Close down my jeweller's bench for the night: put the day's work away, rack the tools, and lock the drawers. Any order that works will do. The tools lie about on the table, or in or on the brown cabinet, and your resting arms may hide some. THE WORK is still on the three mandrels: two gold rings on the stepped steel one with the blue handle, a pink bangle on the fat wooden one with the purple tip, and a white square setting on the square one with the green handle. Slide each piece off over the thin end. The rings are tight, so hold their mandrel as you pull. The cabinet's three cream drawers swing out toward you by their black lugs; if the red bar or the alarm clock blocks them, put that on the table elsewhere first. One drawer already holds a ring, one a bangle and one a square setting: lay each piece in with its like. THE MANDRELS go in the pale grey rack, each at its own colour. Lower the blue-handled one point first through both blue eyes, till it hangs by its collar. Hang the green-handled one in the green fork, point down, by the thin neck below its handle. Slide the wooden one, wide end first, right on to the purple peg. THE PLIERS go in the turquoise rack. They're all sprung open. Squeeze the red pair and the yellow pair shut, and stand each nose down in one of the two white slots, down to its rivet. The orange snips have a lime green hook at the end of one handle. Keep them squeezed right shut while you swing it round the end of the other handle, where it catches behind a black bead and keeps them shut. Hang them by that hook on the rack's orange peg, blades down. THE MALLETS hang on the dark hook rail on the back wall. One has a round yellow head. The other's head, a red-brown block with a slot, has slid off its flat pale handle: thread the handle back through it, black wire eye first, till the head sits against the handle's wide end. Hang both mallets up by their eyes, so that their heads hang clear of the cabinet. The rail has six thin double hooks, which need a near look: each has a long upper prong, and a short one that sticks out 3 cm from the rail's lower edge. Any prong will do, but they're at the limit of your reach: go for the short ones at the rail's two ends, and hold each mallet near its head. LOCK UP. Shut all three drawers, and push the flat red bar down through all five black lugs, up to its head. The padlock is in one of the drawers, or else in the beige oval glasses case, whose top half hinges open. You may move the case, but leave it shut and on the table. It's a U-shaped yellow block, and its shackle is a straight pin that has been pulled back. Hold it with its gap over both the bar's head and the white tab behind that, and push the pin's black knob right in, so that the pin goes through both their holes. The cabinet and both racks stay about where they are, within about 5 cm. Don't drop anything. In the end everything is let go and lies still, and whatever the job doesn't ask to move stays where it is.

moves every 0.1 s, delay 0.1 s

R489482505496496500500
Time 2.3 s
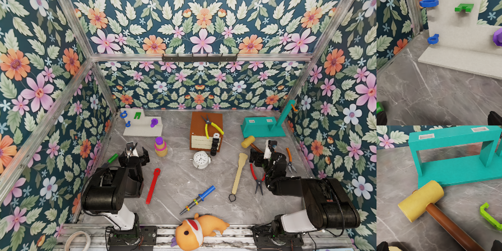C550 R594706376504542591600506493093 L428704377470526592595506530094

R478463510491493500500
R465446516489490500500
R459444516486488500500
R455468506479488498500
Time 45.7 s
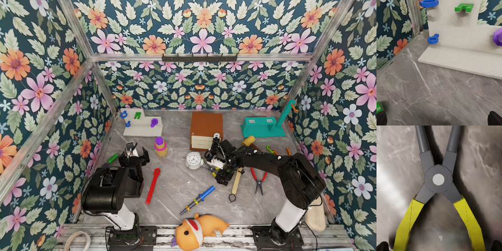C550 R544724349486599508550500587093 L428704377470526592595506530094

hold
hold
hold
R500500501500500499460
R500500501500500499460
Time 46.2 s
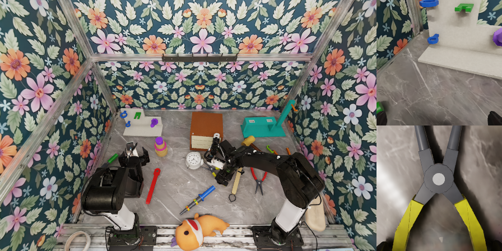C550 R544724349487599508550500587076 L428704377470526592595506530094

R500500500500500500460
R499499500500500500460
R499499500500500500460
R499499500500499500460
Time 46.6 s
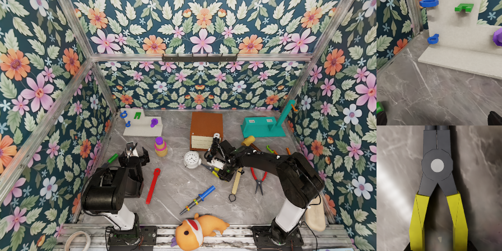C550 R544725349488599508550500587043 L428704377470526592595506530094

R499499500500500500460
R499499500500500500460
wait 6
R499499501
hold
hold
R505489498
R511479494
R518472489501506501490
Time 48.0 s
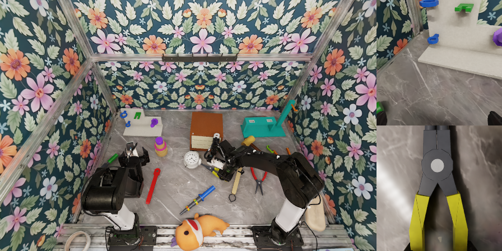C550 R545724348488599507550500586043 L428704377470526592595506530094

R525467485502512501490
R529473481501519501490
R533484476499523500490
R532493475497526499490
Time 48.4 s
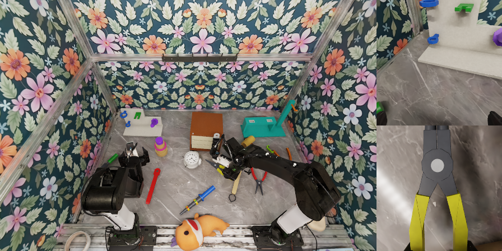C550 R551714346487598512561499579043 L428704377470526592595506530094

R529495477497528499490
R523494481498529499490
R520494484499529499490
R518495485499529499490
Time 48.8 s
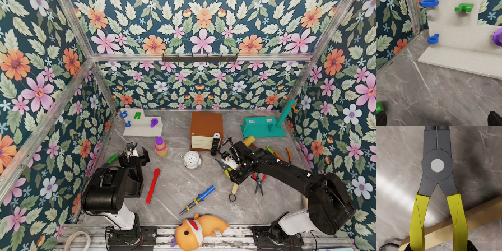C550 R557712340490599512579500561043 L428704377470526592595506530094

R516497486500530499490
R513498487500530499490
R510499489500530499490
R505500491500529499490
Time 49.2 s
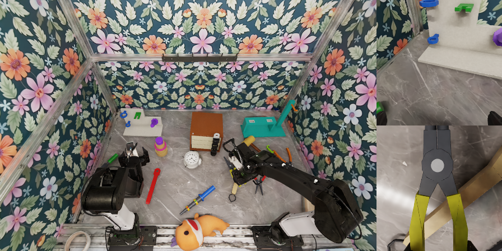C550 R560710338494599514593500537043 L428704377470526592595506530094

R503500492500529499490
R500500495501530500490
R497501498501530499490
R492502502501531499490
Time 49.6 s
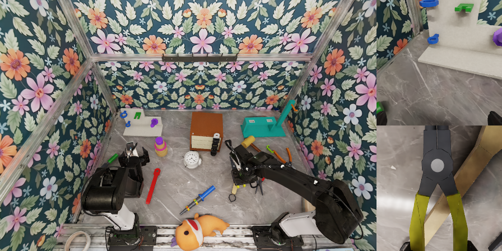C550 R559711336498599514599500512043 L428704377470526592595506530094

R489502505501531499490
R485502508502531499490
R483501510503531500490
R480503511503530499490
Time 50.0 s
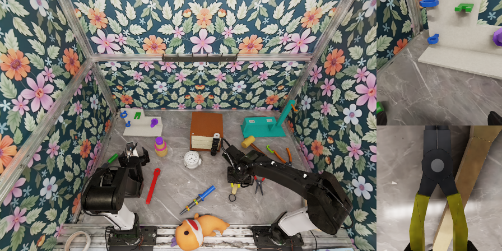C550 R553712338502599512599500485043 L428704377470526592595506530094

R479504512503531499490
R476505513503531499490
R474506514503531498490
R472506515502530498490
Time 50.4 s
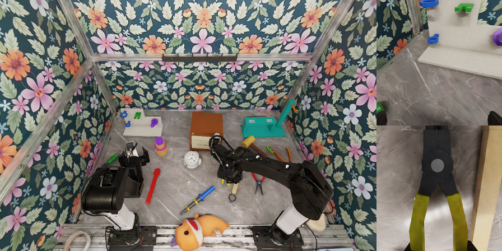C550 R544715342505599512591500458043 L428704377470526592595506530094

R473507514502527498490
R481506510502523498490
R487507506502518497490
R492508504501515496490
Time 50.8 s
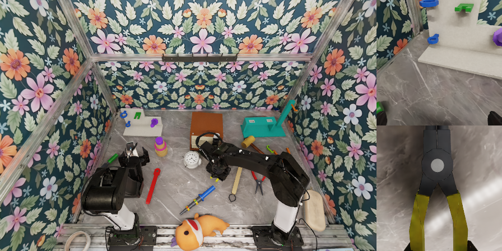C550 R534717347506599511579501439043 L428704377470526592595506530094

R494509504501512496490
R497508503501509496490
R501507500501506496490
R503507499502504496490
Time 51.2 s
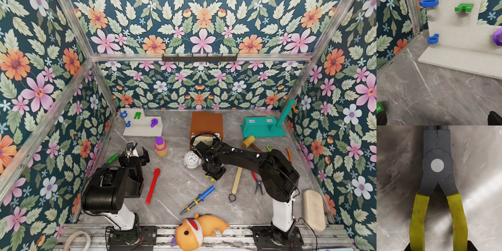C550 R530721349508599509573500432043 L428704377470526592595506530094

R504508499502502497490
R504509500502501497490
R504511500502501497490
R506513498501501496490
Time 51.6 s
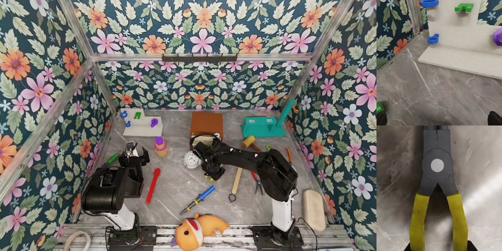C550 R530722349508599510572501431043 L428704377470526592595506530094

R507511497501501496490
R508509497501501496490
R508506496501500496490
R508506496501500496490
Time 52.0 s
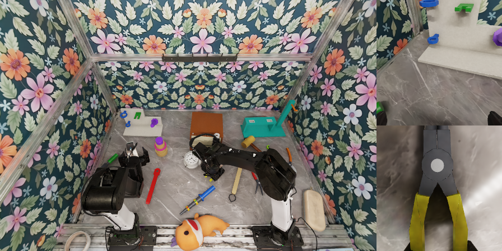C550 R529723350507599510572502431043 L428704377470526592595506530094

R508506496500500496490
R508506496500500496490
R506504497500500496490
R504503498
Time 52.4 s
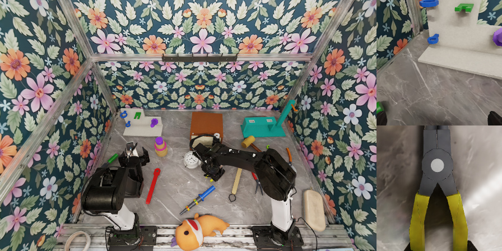C550 R531724349510599510572500431043 L428704377470526592595506530094

R503502498
R503501499
R502500499
hold
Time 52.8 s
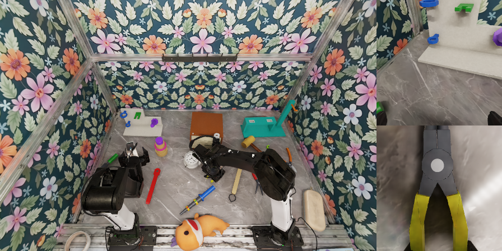C550 R531724349511599511572499431043 L428704377470526592595506530094

hold
R501500499500500500540
R501500500500500500540
R500500500500500500540
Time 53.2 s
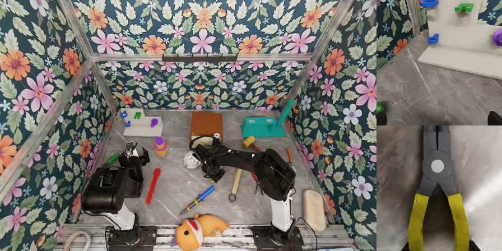C550 R531724349511599511572499431080 L428704377470526592595506530094

R500500499500500500513
R500500499500500500508
hold
hold
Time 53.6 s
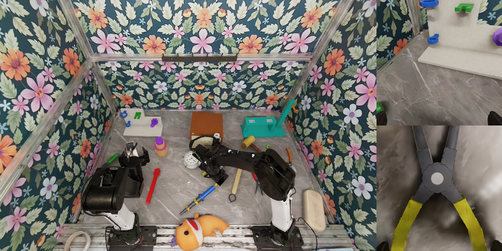C550 R531724349511599511572499431092 L428704377470526592595506530094

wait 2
R503486503
R506473506
R510459504500498500500
R511446502500495501500
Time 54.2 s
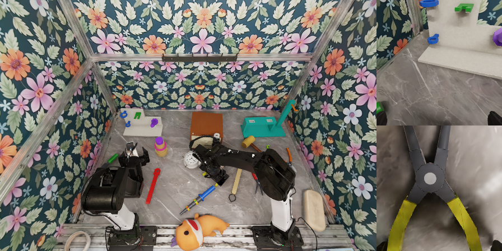C550 R533723348514599508572496431092 L428704377470526592595506530094

R517447499500487501500
R522454495499480501500
R522468493498475499500
R520479492497473498500
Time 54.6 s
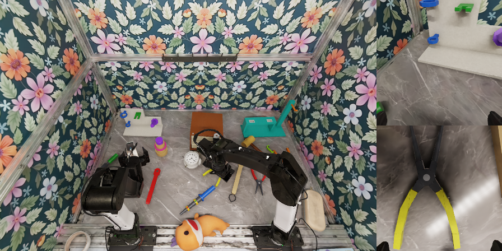C550 R538709347512599511581497441092 L428704377470526592595506530094

R515486493496471497500
R512488496496470497500
R509487498497470498500
R508487499497470499500
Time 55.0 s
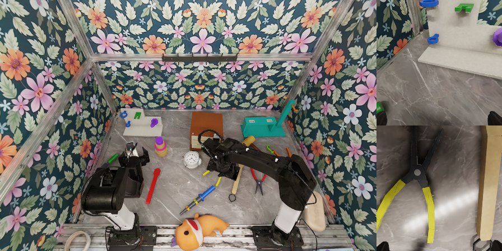C550 R541708344514599509593490465092 L428704377470526592595506530094

R506488500498470499500
R505489501498470499500
R503490501497470499500
R503490502497470499500
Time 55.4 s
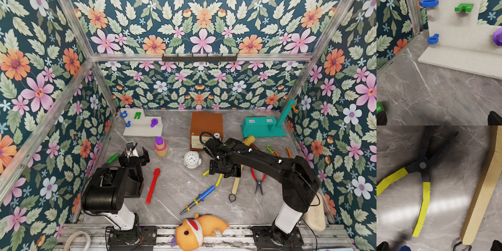C550 R543706343514599509599486492092 L428704377470526592595506530094

R501490502498470499500
R500490502498470499500
R499490503498470500500
R498490503498470500500
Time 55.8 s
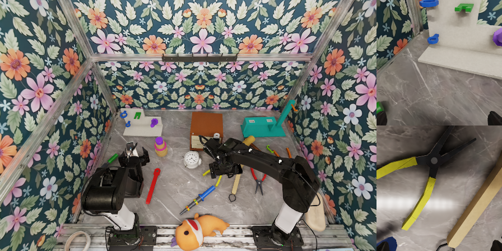C550 R543706343516598508597483520092 L428704377470526592595506530094

R498490504498470500500
R497490504498470500500
R497490504500477501500
R496490504501485502500
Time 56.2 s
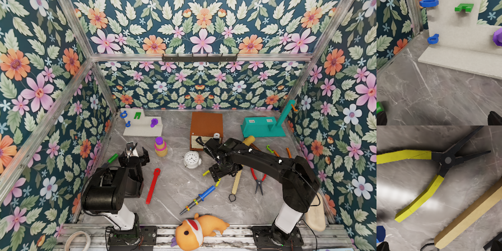C550 R544706343516598508588482545092 L428704377470526592595506530094

R497490505502492503500
R497490505502495503500
R497490505502497504500
R497490504502498504500
